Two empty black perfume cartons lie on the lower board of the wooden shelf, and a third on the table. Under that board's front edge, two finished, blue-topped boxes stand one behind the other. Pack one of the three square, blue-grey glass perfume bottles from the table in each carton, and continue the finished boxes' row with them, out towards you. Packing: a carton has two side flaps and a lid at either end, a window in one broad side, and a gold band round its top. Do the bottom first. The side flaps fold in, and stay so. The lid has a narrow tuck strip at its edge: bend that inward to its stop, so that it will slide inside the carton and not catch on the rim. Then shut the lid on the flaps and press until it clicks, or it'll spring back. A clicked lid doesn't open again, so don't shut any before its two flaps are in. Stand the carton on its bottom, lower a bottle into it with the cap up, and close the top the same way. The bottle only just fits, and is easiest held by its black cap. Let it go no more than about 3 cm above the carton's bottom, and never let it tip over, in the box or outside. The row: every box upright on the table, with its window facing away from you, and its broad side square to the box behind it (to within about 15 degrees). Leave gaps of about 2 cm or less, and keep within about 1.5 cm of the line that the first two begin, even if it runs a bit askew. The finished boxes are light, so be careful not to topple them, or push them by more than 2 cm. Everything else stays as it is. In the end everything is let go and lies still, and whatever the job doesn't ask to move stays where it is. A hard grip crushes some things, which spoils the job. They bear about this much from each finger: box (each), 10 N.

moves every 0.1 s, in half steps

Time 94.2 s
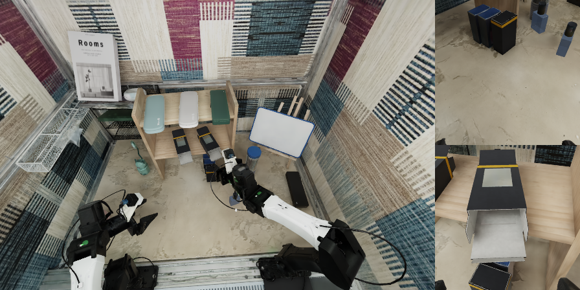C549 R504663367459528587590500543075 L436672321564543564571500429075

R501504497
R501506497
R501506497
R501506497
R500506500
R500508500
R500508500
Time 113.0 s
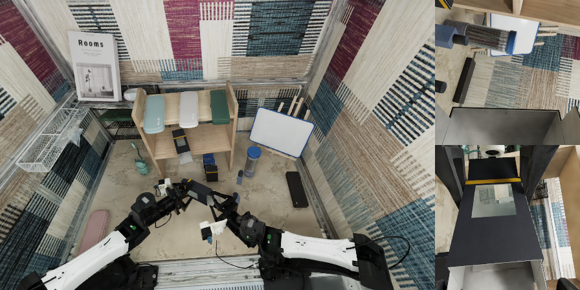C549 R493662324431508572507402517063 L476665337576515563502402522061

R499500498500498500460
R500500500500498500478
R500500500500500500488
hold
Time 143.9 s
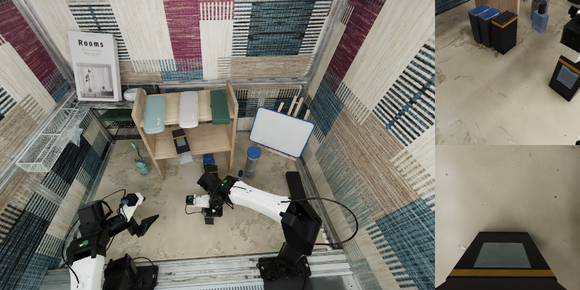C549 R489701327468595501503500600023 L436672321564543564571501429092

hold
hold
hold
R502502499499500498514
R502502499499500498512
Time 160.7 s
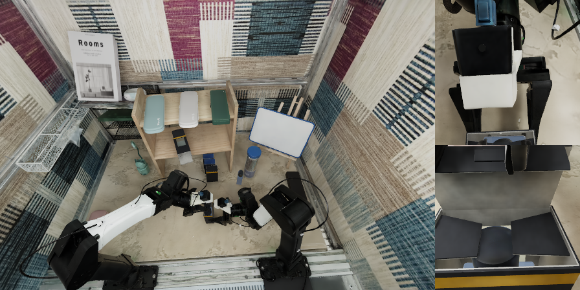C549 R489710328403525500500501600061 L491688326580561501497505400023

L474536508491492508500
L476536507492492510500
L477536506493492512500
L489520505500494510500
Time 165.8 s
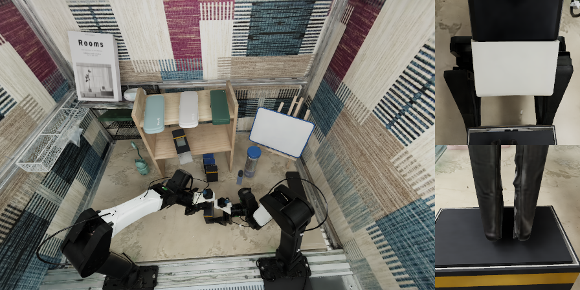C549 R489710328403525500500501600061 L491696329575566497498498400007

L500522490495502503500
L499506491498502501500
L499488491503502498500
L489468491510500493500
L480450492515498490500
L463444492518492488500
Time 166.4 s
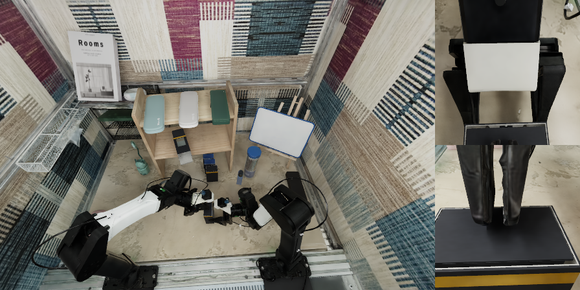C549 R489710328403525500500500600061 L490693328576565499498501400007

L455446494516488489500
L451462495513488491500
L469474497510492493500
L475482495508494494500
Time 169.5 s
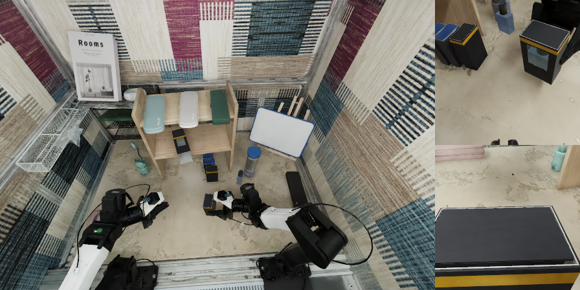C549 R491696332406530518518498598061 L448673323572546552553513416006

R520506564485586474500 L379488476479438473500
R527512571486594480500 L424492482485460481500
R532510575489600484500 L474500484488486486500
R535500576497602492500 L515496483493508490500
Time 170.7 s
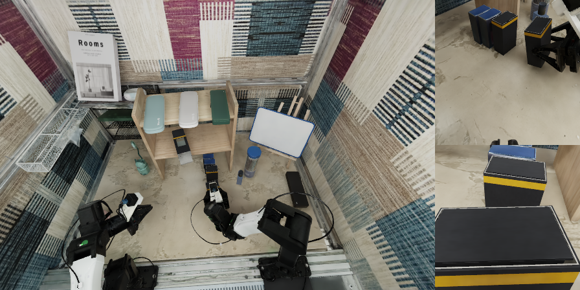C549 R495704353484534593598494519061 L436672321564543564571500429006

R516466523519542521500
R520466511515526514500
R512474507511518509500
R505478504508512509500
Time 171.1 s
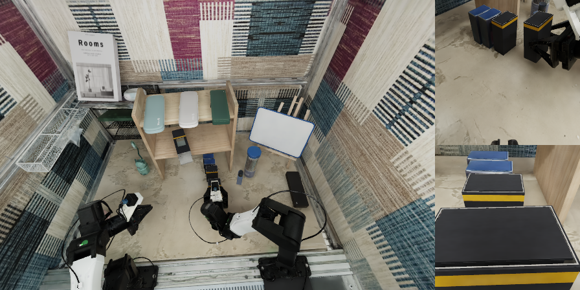C549 R496702355492528596600498508061 L436672321564543564571500429006

R502480503507510507500
R501484502506508505500
R501490502504506502500
hold
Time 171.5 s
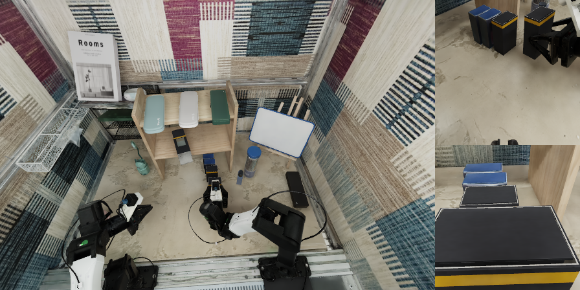C549 R497700355495525597600501504061 L436672321564543564571500429006

hold
hold
R499504498
R497504499
R497504499
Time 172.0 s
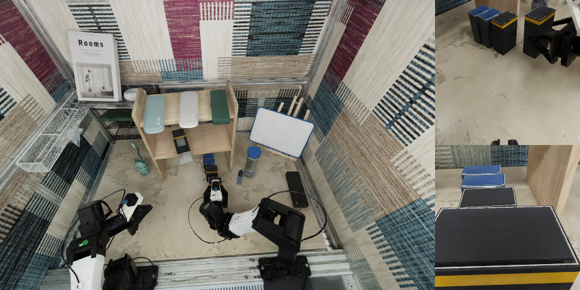C549 R497700355496525597600501504061 L436672321564543564571500429006

R499504498
R499504498
R500504500
hold
R495514511507500503500
R490524521516502509500
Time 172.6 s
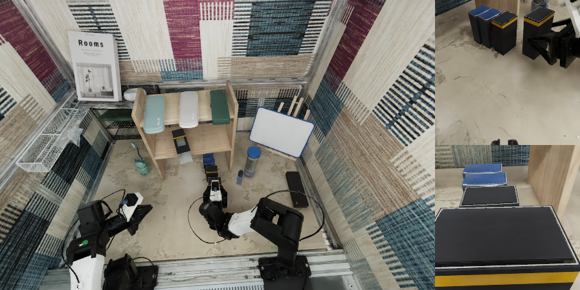C549 R496702356496524597600501504061 L436672321564543564571500429006

R490534531516502506500
R496524539515502504500
R499496534513504505500
R498476540512502511500
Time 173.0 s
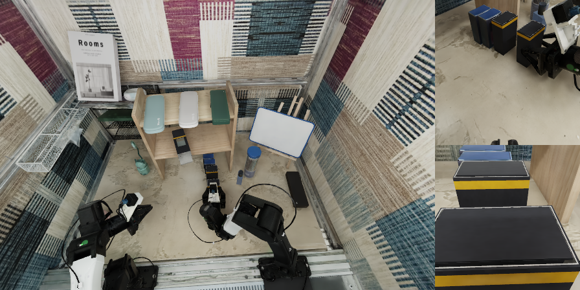C549 R495709359497521598600499503061 L436672321564543564571500429006

R496474539510500510500
R499482534507500507500
R501494533
R501500526
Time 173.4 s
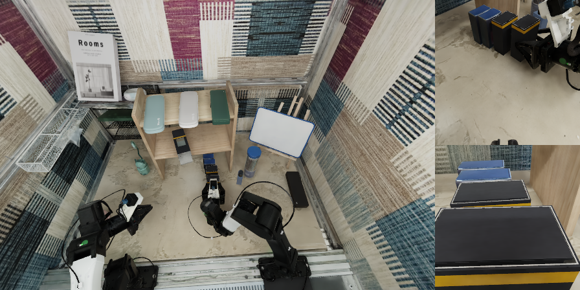C549 R494707363498518598600501502061 L436672321564543564571500429006

R500500524
R502498521
R502500518
R501506516
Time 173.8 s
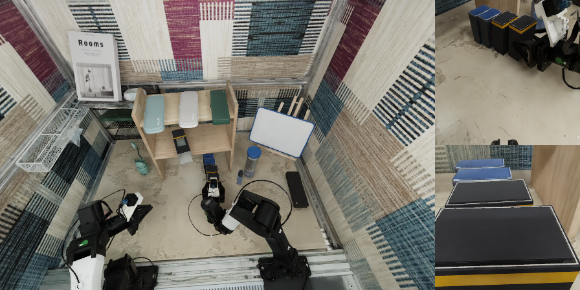C549 R494708365498518598600501502061 L436672321564543564571500429006

R500510514501500502500
R502506513
R502498511
R504494509
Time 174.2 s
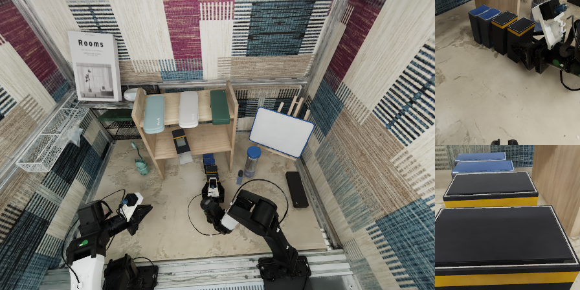C549 R494710366498518598600501502061 L436672321564543564571500429006

R504494509
R504494509
R504494509
R503496508
R501496504
hold
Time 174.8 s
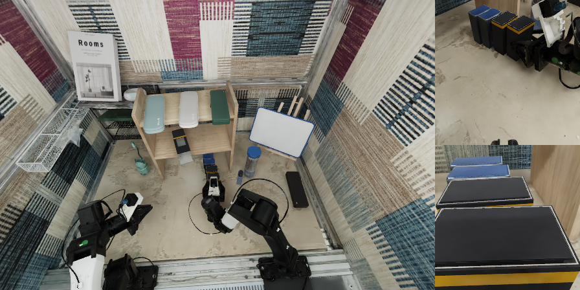C549 R495709367498518598600502502061 L436672321564543564571500429006

hold
hold
hold
hold
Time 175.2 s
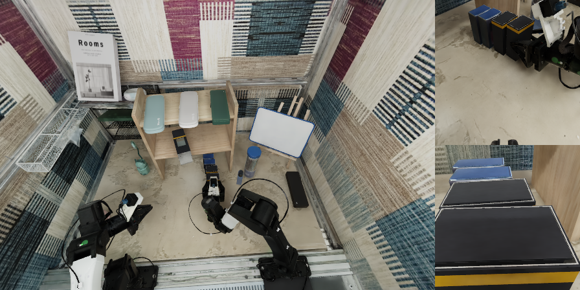C549 R494709367497517598600502502061 L436672321564543564571500429006

R503502501499500498515 L500500500500498500540
R502502499499500498515 L500500500500500500540
R502502499499500498509 L500500500501500502540
R502504499 L500500500501500502529
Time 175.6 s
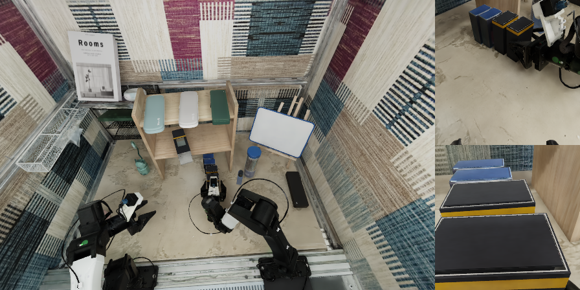C549 R494709367497517599600503502075 L436672321563543564571500430062

R502504499 L500500500501500502520
L502500499500500500506
hold
hold
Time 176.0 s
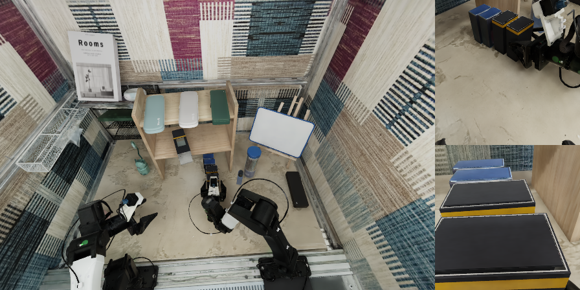C549 R494709367497517599600503502075 L436672321563543564571500429075

hold
R507500478
R511496456499502496500
R516496438496504491500
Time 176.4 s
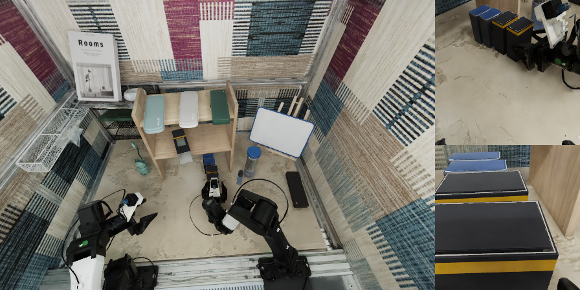C549 R496711365498519598600499502075 L436672321563543564571500430075

R512486426498504489500
R507450425497500492500
R507428425497498495500
R484396445494490499500
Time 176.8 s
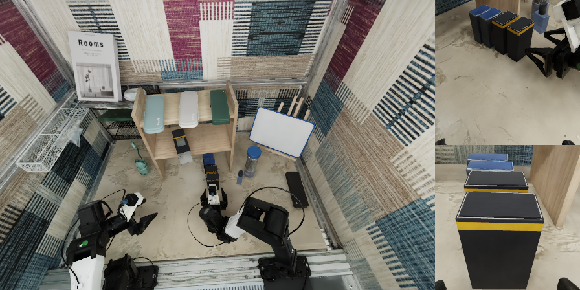C549 R494703354495520598600496506075 L436672321563543564571500430075

R462382463491484501500
R438388484487476495500
R415396496483470492500
R404402498483464490500
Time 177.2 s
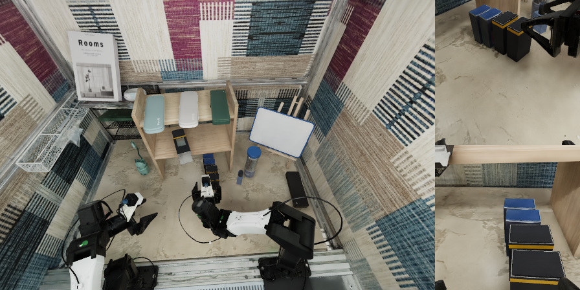C549 R484682353485522596599501516075 L436672321563543564571500430075

R402406495483460490500
R418404522487468492500
R430398550492478496500
R459432543497486495500
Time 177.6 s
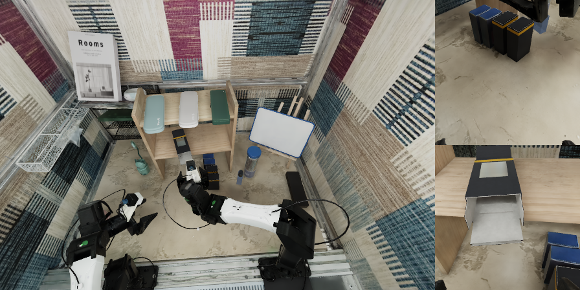C549 R470663359471524593596504529075 L436672321563543564571500430075

R484486526496492491500
R493530497493492486500
R492530491494494487500
R494520492497496492500
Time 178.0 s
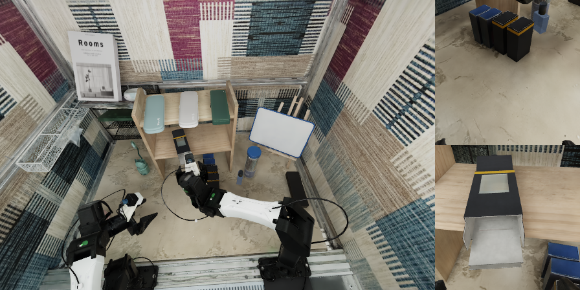C549 R469662362470527592595502530075 L436672321563543564571500430075

R495512493
R495508493
R495508493
R497508495
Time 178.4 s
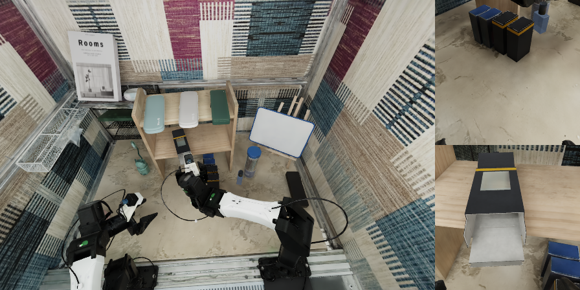C549 R469663361470527591595501531075 L436672321563543564571500430075

R497506495
R499504498
hold
hold
hold
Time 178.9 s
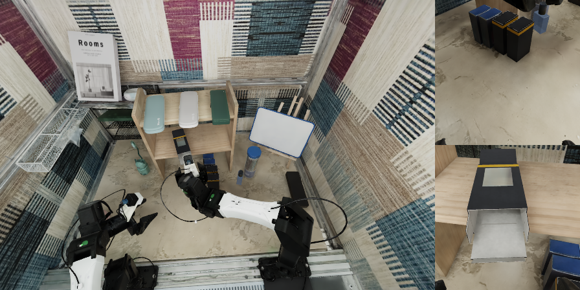C549 R469664361470528591595500531075 L436672321563543564571500430075

R491504516500498500517
R484506533500496500517
R480508548500496500509
R480494560
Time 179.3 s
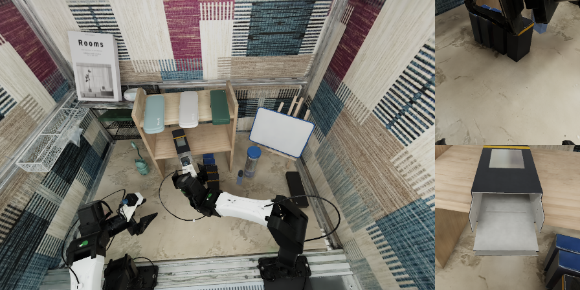C549 R466670363469532589594496534091 L436672321563543564571500430075

R484474565506498508500
R483464560507498510500
R481462554507498510500
R482464548507498510500
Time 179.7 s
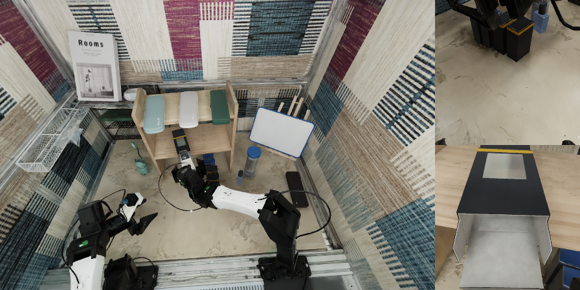C549 R464671371468532589594495535092 L436672321563543564571500430075

R482464548507500510500
R483466550506500508500
R485464552506502508500
R490466548506502508500
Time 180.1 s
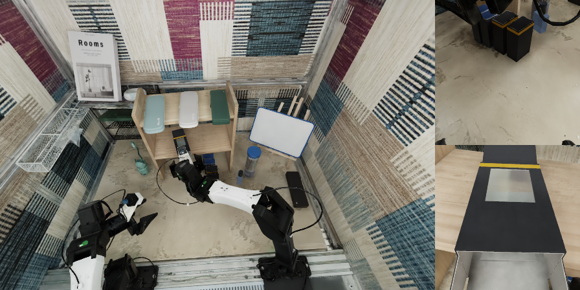C549 R461670377467531589593496535092 L436672321563543564571500430075

R493470543505502507500
R497476531503502505500
R498476528503502505500
R499476527503502505500
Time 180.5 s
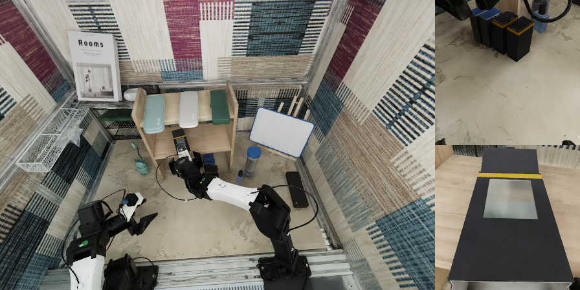C549 R460670379467531589593497535092 L436672321563543564571500430075

R498474533503502505500
R499474534503502505500
R499474534503502505500
R502476528503502505500
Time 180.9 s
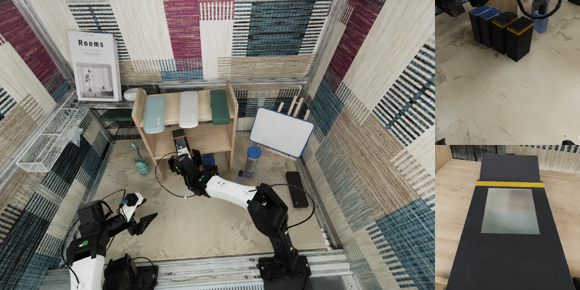C549 R459669382467530589593497535092 L436672321563543564571500430075

R502476521503502505500
R504476517503502505500
R504476517503502505500
R504476517503504505500
R504476517502504506500
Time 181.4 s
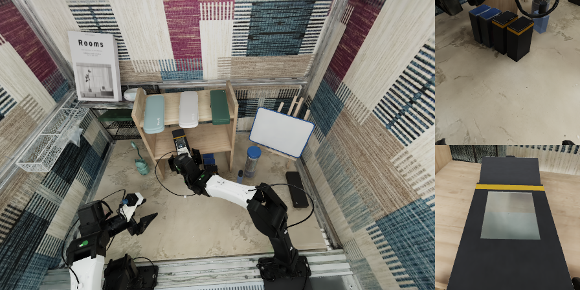C549 R459668383467530590593497535092 L436672321563543564571500430075

R505478514502502506500
R504488509
R502496503
hold
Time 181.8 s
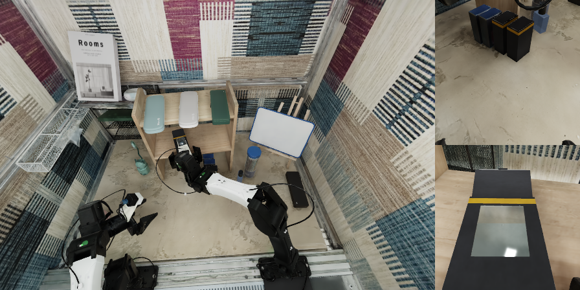C549 R460667385468529590594498535092 L436672321563543564571500430075

hold
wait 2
R499498498501500502495 L500500500500500500518
R500498500501500502495 L500500500500500500518
R500498500501502502495 L500500500500500500509
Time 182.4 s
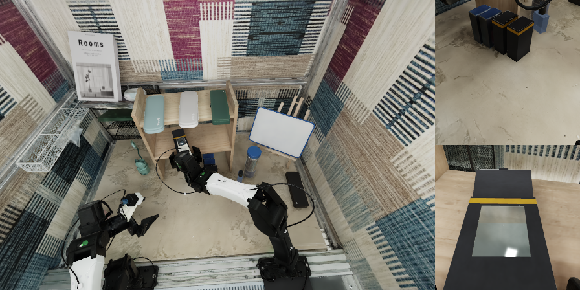C549 R460667385467529590594498535087 L436672321563543564571500430092

R500498500501502502495
R500498500501500502495
R502498503500502500495
R501498502502502499495
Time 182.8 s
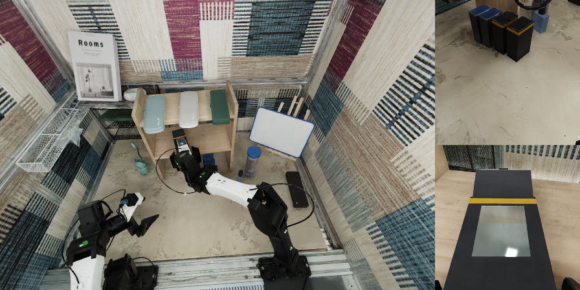C549 R460667385467529590594499535080 L436672321563543564571500430092

R500498500502500499495
R501498502502500499495
R501498502500502500495
R500498500500500500495
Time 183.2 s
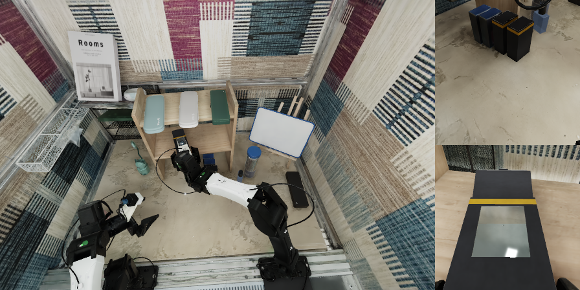C549 R460666385467529590594499534072 L436672321563543564571500430092

R500498500500500500495
R501500502500500500495
R500500500500500500495
R500500500500500500495
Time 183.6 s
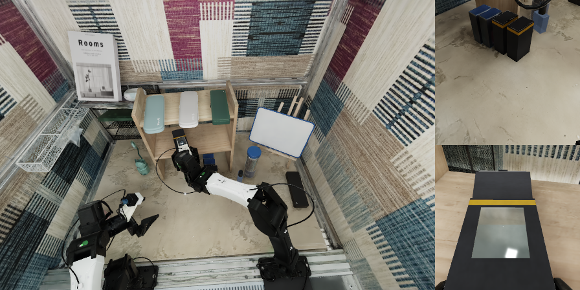C549 R460666385467529590594499534065 L436672321563543564571500430092

R500500500500500500495
R500500500500500500495
hold
hold
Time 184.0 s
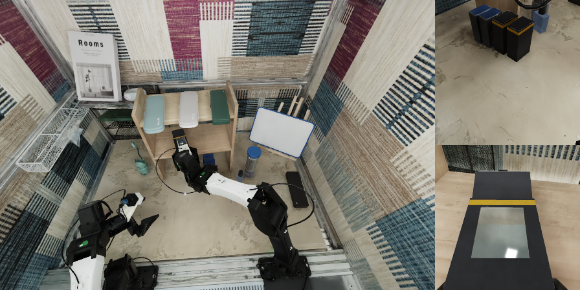C549 R460666385468529590594499534061 L436672321563543564571500430092

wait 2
R505486494502502499500
R511470485
R524466454
R537460424500504500500
R544458390
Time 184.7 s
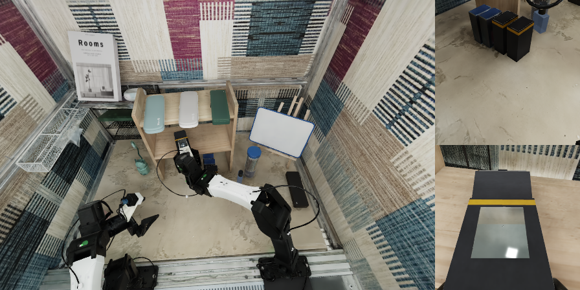C549 R463665380470530590594497533061 L436672321563543564571500430092

R543454376502500503500
R542460374506492501500
R543468379511484495500
R545480389524470471500 L515490511485484479500
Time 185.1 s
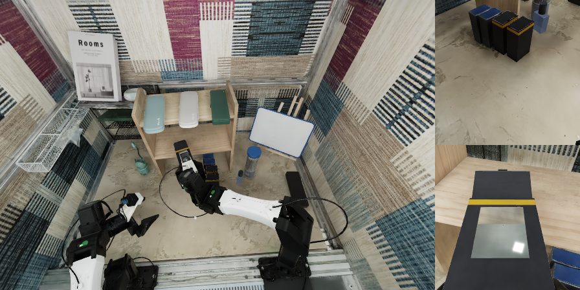C549 R468662360464529589592493539061 L436672321563543564571499430092

R545486399538456450500 L529480521469468458500
R541488411551448433500 L545470523451458436500
R532486420560440428500 L545464530441450421500
R525484420568438426500 L541464532433446410500
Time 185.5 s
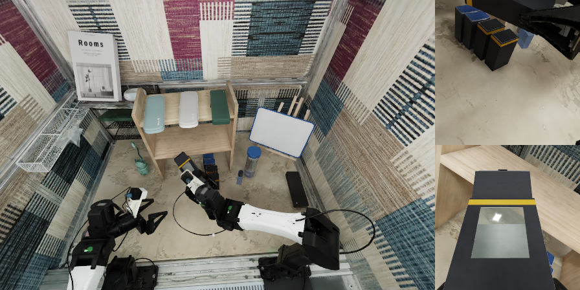C549 R476663347453526584571455554061 L446669321568540561573465441092

R521484418574436427500 L540464531432448404500
R520488416580436429500 L539460529432452401500
R520488416583436431500 L539454529434458400500
R524492418586442431500 L539450529435462399500
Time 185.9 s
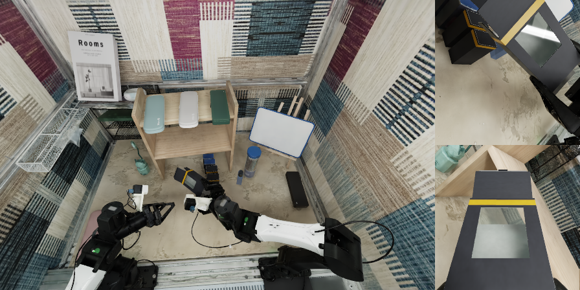C549 R482665337438521576530417547061 L454667322573531561555420475092

R528494420587444433500 L536448531437466398500
R515490441566458455500 L539462524432472401500
R504486461544472475500 L540476519426478403500
R494486477523484491500 L526482516446484428500
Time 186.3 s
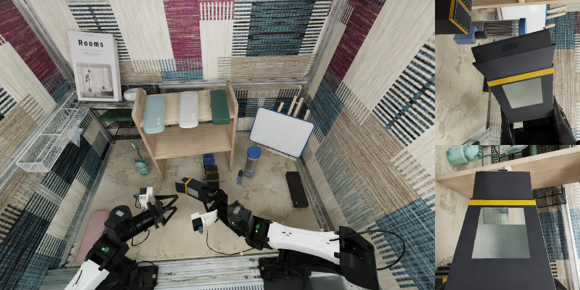C549 R485665330429516569502403525061 L462667323578519559516402511092

R495492482513490498500 L510478518468486454500
R498496482507492500500 L497470517489488474500
R499498484504492502500 L496474515499490484500
R499498488502494503500 L496482512502492492500
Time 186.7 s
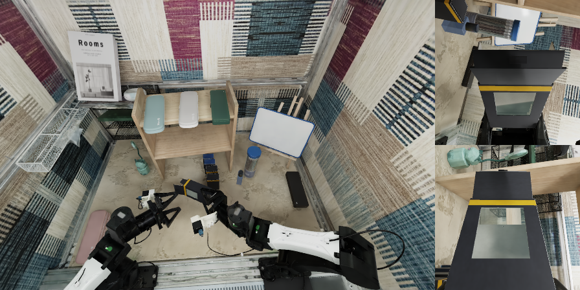C549 R484665329427515567499402521061 L462665324578515560501402522092

R502494492 L497486509501494494500
R499492496 L497490507
R501494497 L499494506
L499496503
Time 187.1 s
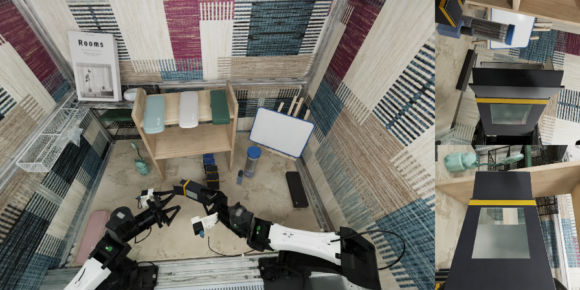C549 R484664328426513566500402520061 L462664325577513562499402522092

L501496502
L500496500
L500494500
L500496500
L502496499
L502496499
L502496499
L500496500
L500496500
L513490513506500501500
L526486528506498501500
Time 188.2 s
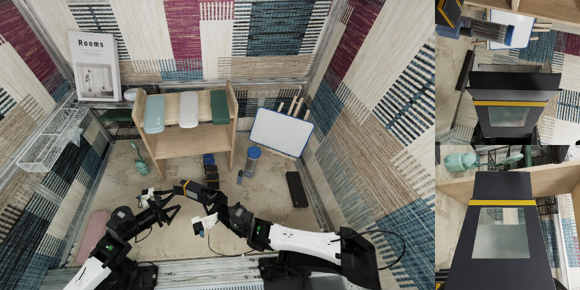C549 R484664328426513566501402520061 L463664326577513562499402522092

L537490536
L538490537506498501500
L521486524507498500500
L516482520509496499500
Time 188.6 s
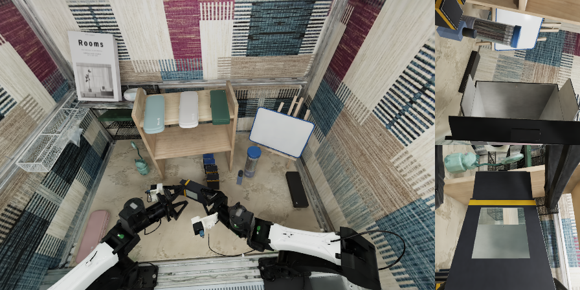C549 R484664328426513566501402520061 L469665331577517561502403524092

L515484519508498497500
L520486518508498497500
L518488519506498498500
L516494516
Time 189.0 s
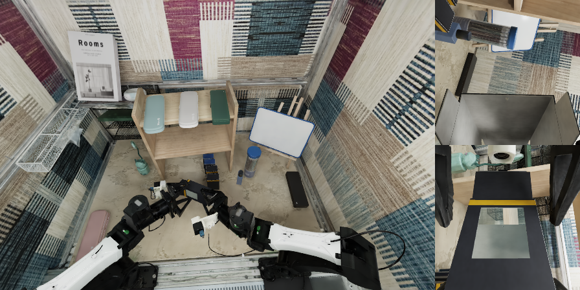C549 R484664328426513566501402520061 L472665334577516561502403523092

L513496513
L511492509
L514494510503500498500
L511498509
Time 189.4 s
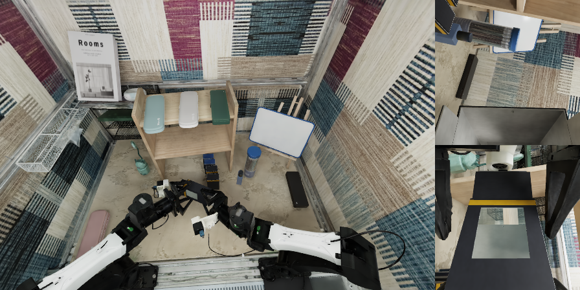C549 R484664328426513566501402520061 L474666335577516561503403523092

L507496507
L504494502
L501492502
L500494500
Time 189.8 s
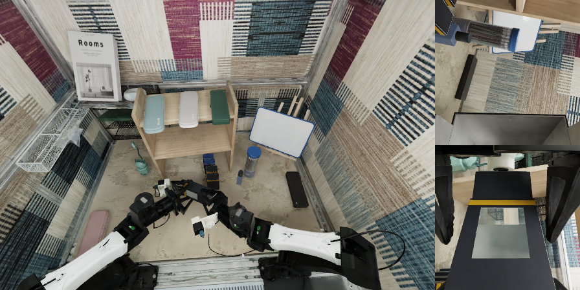C549 R484664328426513566501402520061 L475666336577516561502403522092

L500494500
L500496500
L500496500
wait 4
L499498498500500500495
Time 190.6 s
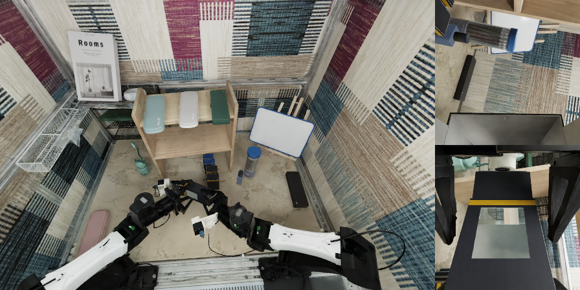C549 R484664328426513566500402520061 L475665336577515562502402522091

L497496499498500501495
L496494498500500500495
L496496498500500500495
L495504496498500501495
